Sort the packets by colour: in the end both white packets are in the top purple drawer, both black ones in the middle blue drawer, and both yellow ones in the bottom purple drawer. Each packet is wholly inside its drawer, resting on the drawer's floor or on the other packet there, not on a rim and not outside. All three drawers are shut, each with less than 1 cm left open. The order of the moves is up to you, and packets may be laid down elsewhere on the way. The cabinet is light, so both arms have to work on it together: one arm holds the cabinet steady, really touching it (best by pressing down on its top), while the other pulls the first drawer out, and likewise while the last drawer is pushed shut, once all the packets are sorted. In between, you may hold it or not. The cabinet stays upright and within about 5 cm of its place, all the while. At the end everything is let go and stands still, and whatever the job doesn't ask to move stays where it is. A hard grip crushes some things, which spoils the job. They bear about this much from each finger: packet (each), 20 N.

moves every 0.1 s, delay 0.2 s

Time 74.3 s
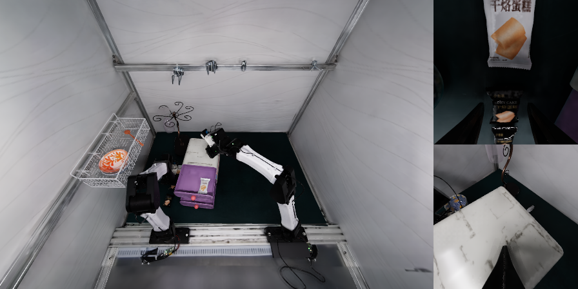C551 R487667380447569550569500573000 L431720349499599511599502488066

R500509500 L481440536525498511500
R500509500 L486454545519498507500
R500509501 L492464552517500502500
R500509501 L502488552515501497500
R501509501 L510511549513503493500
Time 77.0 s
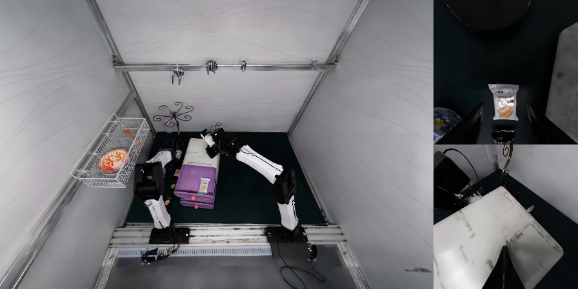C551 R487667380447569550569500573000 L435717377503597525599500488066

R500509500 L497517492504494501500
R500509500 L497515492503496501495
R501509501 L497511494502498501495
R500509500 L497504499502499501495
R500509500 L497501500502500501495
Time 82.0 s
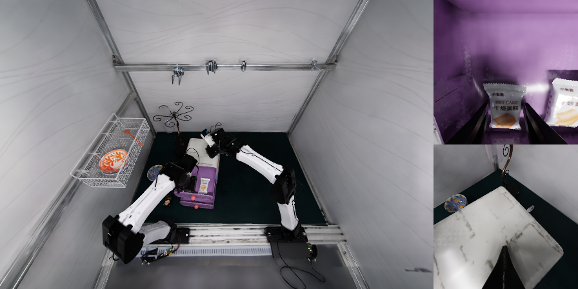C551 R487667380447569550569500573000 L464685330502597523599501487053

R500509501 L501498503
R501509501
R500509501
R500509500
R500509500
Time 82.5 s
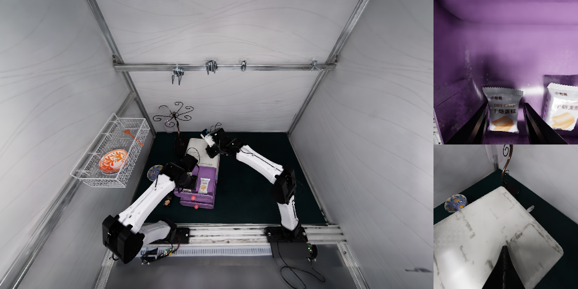C551 R487667380447569550569500573000 L464684331502596526599501488053

R500509500
R501509501
R501509501
R500509501
R500509500
R500509500 L497495495497500501500
R500509500 L495489490495500502500
R500509500 L494470485496498502500
R500509501 L494455482498496501500
R501509501 L497446471503495499490
R501509501 L499445460508494497490
R500509500 L506459452511493494468
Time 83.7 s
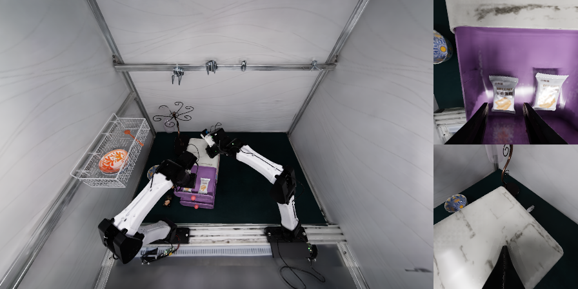C551 R487667380447569550569500573000 L465671329503596528599500490049

R500509500 L512471454513491492473
R500509500 L519490463512490490475
R500509501 L525501472512488488488
R500509500 L527521480509488488490
R500509501 L530535485508489488500
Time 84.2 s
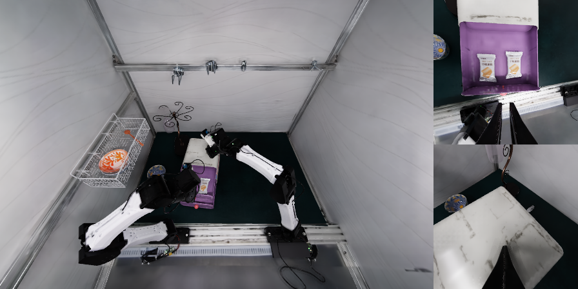C551 R487667380447569550569500573000 L474659309519588544598487483002

R500509501 L525541499506492491500
R501509501 L521540510504497493500
R500509500 L516523527507497494500
R500509500 L514508536509499495500
R500509500 L515496545512501496500
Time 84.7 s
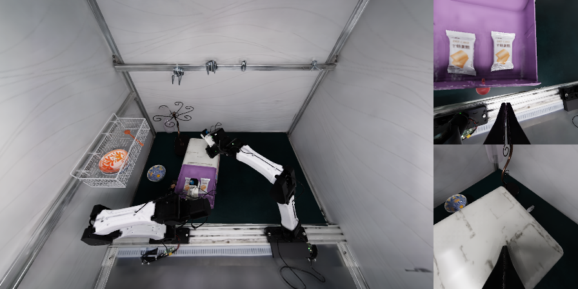C551 R487667380447569550569500573000 L481676306521584549598483488000

R501509501 L516495550514502498500
R501509501 L516496557516502499500
R500509501 L518495562517503499500
R500509500 L518494565518502499500
R500509500 L518494566518502499500
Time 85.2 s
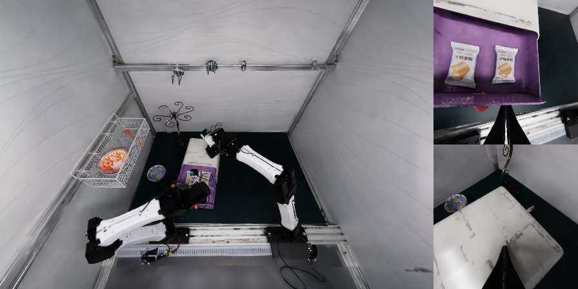C551 R487667380447569550569500573000 L483675325521575562598480491000

R500509500 L516495560517502499500
R500509500 L514493556516502498500
R500509500 L512493544514502497500
R501509501 L511494535511501497500
R501509501 L508497524508501498500
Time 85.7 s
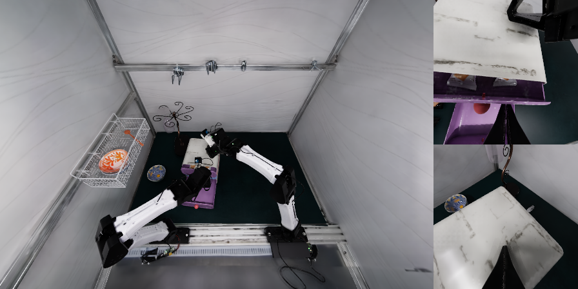C551 R487667380447569550569500573000 L485677346517565574598483492000

R501509501 L505500519505501500500
R500509500 L503502513503501500500
R500509500 L502502510
R500509500 L500501509502500500500
R500509500 L499502509502499501500
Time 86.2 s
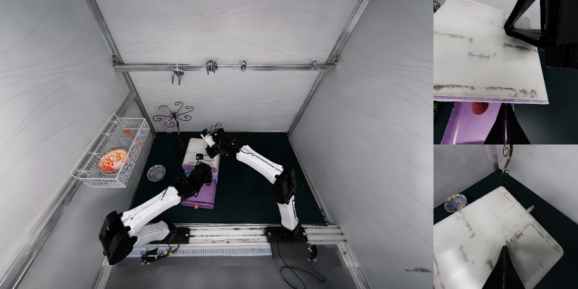C551 R487667380447569550569500573000 L486677350518563576598482491000

R500509500 L495500503502497502500
R500509501 L491499496502496503500
R501509501 L492497485504496502500
R500509501 L493494475506497501500
R500509500 L493510474507500504514
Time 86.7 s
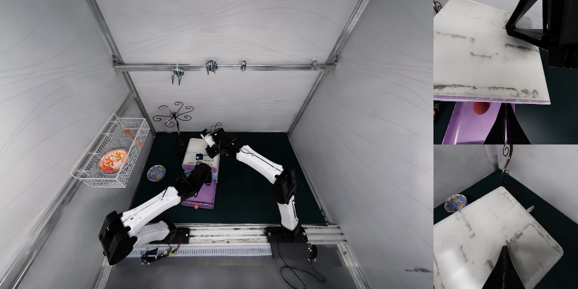C551 R487667380447569550569500573000 L485677349516561577598483492000

R500509500 L490526481507500507510
R500509501 L480546487504501511540
R501509501 L475551490503503512540
R500509501 L480539500504503509537
R500509500 L487526511504503506516
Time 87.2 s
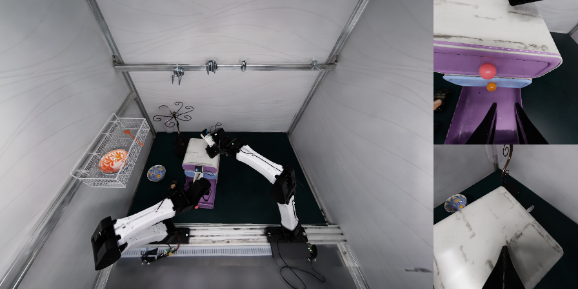C551 R487667380447569550569500573000 L480690337514561578599493487047

R500509500 L498509522507502502506
R500509500 L503500527509502500500
R500509501 L506495526511502499500
R500509501 L507492525513502498500
R501509501 L507492522513502498500
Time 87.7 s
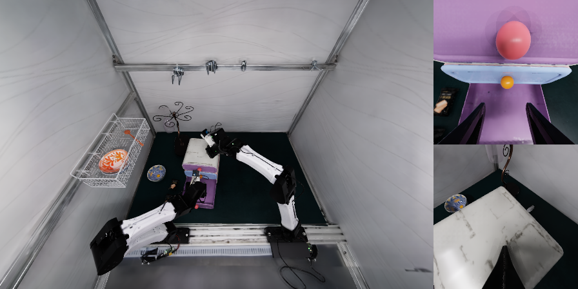C551 R487667380447569550569500573000 L475697342509557581599500489062

R500509500 L506492521513502498500
R500509500 L505492519513501498500
R500509500 L504493518513501498500
R500509501 L502497514510501499500
R500509501 L499501510507500500500
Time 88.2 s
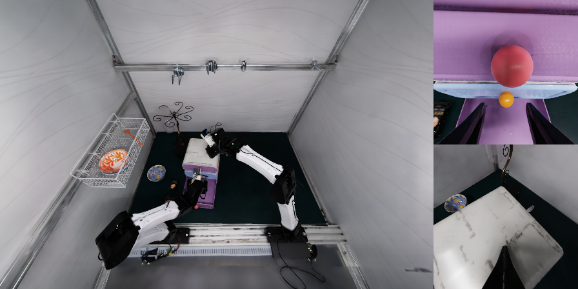C551 R487667380447569550569500573000 L477698348511547587599499488062

R500509500 L499499507505500500500
R500509500 L500498505503500500500
R500509501 L500497505
R501509501 L499498504
R501509501 L499498504
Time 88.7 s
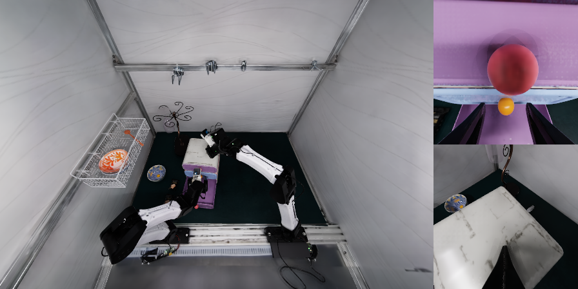C551 R487667380447569550569500573000 L477698350511544589599499488062

R500509500 L499498504
R500509500 L500499503
R500509500 L500499502
R500509501
R500509501
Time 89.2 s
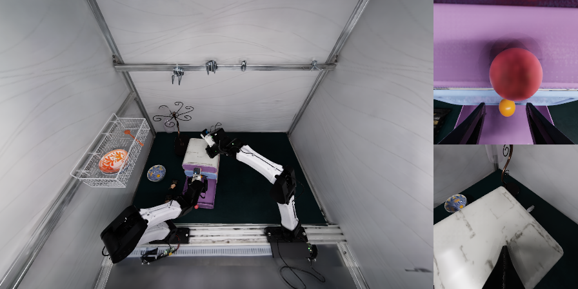C551 R487667380447569550569500573000 L476698351511543590599500488062

R500509501
R500509500
R500509500
R500509501
R501509501 L503501502501501499500
R500509501 L505500505503501498500
R500509500 L504505505501501499500
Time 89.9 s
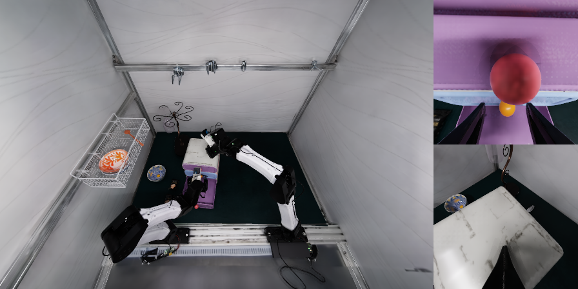C551 R487667380447569550569500573000 L476698351511542590599500488062

R500509500 L503507505500500499500
R500509501 L502502504501500499494
R500509501 L502498504502500498494
R500509501 L503495504502500497488
R500509500 L504494504502501497488
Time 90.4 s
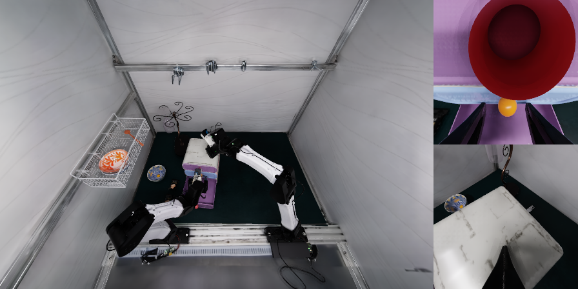C551 R487667380447569550569500573000 L476702351510544589599502488057

R500509500 L504495504502501498488
R500509500 L504495504502501498488
R500509501 L502498502500500499488
R500509500 L501500501499500499488
R500509500 L500502497496500500488
